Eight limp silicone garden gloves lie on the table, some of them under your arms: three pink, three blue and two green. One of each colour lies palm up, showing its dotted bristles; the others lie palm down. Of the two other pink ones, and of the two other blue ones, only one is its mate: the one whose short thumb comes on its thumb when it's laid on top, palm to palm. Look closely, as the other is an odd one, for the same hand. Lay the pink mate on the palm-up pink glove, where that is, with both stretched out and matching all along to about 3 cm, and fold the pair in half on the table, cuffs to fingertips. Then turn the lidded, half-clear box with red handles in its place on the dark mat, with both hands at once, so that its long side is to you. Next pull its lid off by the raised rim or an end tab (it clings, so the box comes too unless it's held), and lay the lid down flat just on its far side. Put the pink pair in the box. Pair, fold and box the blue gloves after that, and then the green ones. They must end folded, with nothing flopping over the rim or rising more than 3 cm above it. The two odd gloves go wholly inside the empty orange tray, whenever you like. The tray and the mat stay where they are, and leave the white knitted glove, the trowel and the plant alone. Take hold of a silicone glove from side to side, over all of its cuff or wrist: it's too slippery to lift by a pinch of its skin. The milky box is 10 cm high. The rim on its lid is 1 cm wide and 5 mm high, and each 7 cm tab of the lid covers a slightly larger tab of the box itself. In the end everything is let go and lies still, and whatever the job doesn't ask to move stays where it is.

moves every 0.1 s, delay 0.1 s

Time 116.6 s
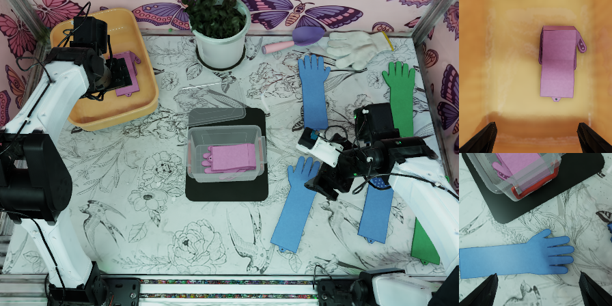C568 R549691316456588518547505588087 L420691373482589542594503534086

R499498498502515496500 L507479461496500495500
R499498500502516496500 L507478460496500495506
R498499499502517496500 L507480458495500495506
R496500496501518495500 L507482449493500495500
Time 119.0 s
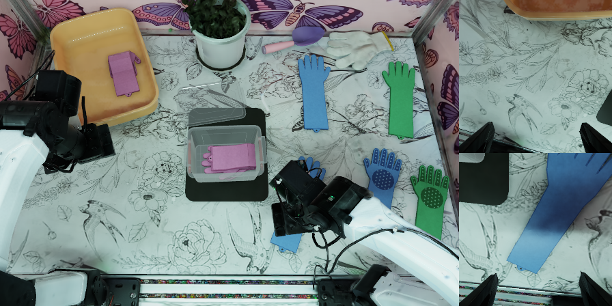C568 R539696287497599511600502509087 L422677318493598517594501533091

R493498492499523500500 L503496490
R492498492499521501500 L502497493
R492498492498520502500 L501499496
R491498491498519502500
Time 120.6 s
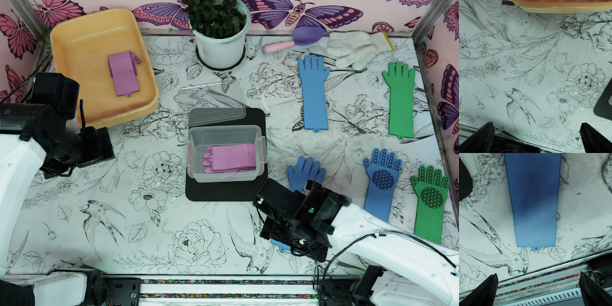C568 R534698275499600499592501460087 L423675315495599516594499534091

R498498503
R498498503
R499498503
R499498503
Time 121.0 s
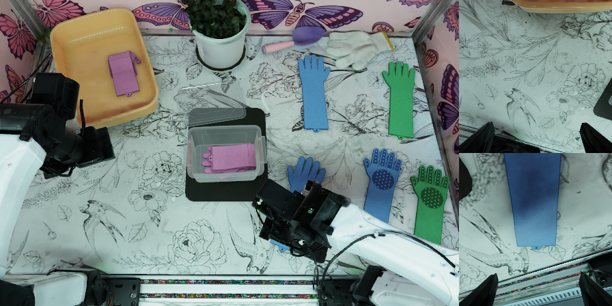C568 R533698275499600499592501460087 L423675315495599516594499534091

R500499503
R500499503
hold
hold
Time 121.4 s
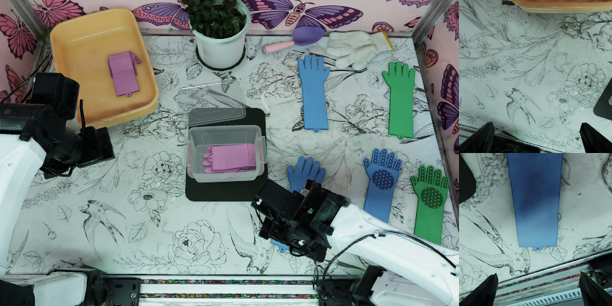C568 R533697276499600500592501460087 L423675315495599516594499534091

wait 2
R500509500
R500518500
R501529500
R502535499
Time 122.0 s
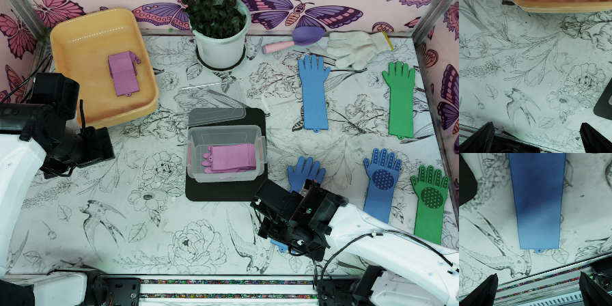C568 R533700276499600501592501460087 L423675315495599516594499534091

R500533501
R498528503
R497523504502499503500
R498519503501499503500
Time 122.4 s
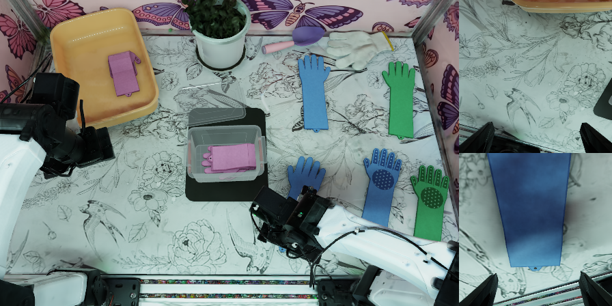C568 R534710276500600500592500460087 L423675315495599516594499534091

R499516502
R499514501
R501514500
R502514499
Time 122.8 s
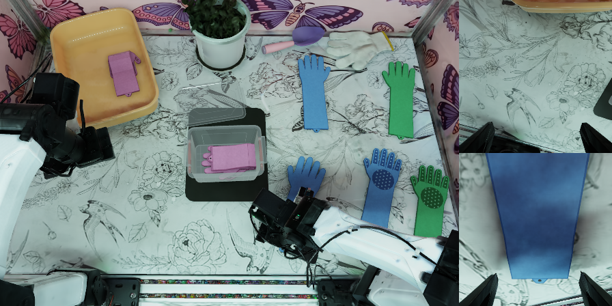C568 R533713276499600501592501460087 L423675315495599516594499534091

R503514499
R503512499
R503509499
R503507499
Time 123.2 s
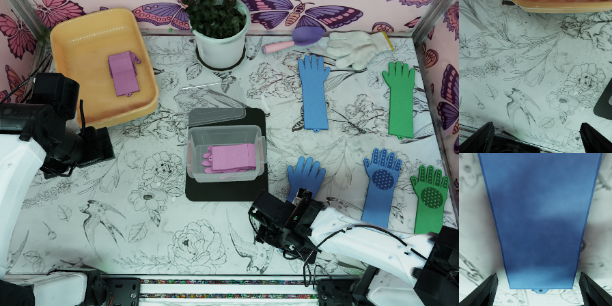C568 R533715276499600501592502461086 L423675315495599516594499534091

R504506498
R504506498
R504506498
R504506498
R504506498
R504506498
R504506498
R504506498
R504506498
R504506498
R504506498
R504504498
R504502498
R504502498499499500464
R504502498499499500464
R502502499500499500481
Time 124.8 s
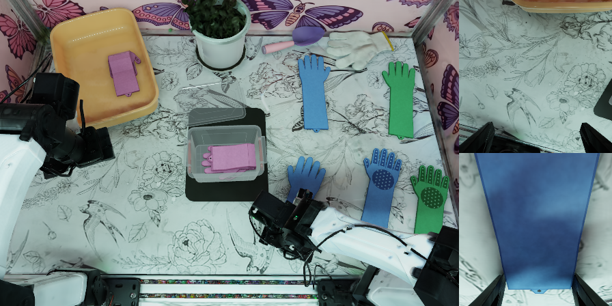C568 R533715276499600500592501461068 L423675315495599516594500534091

R502502499500500500485
R502502499500500500485
R502502499500500500485
R503497502
R504493505
R507483513
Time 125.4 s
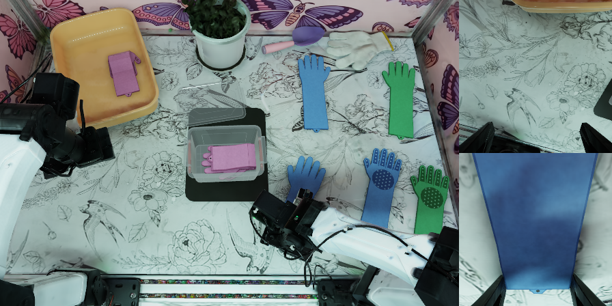C568 R534715277499600501592501461066 L423675315495599516594500534091

R509472519
R510456528502499501490
R512447532503498501490
R517442534503497499490
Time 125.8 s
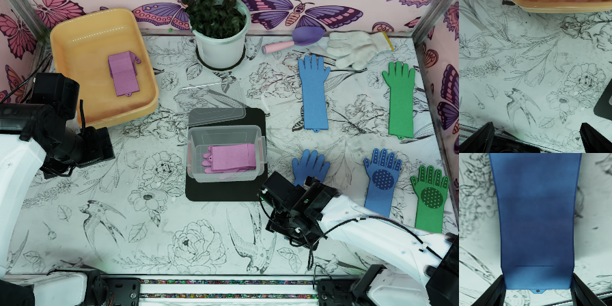C568 R536708284498600502591503458066 L423675315495599516594500534091

R521442533503496497490
R524442532503495496490
R525441531504495496490
R526442531504496496490
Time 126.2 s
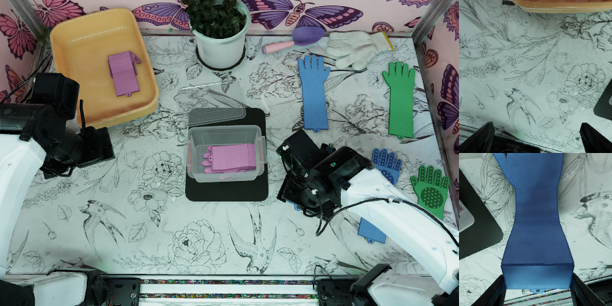C568 R542688299497600509591507458066 L423675315495599516594500534091

R525443531503496496490
R524446530502496495490
R523447530502496496490
R526453527502496496490
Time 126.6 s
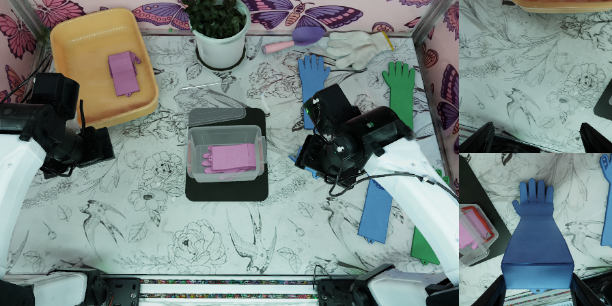C568 R549670312498599516591508459066 L423675315495599516594500534091

R531457525502497496490
R536470520501497496490
R538479516500496496490
R534487512500496496490
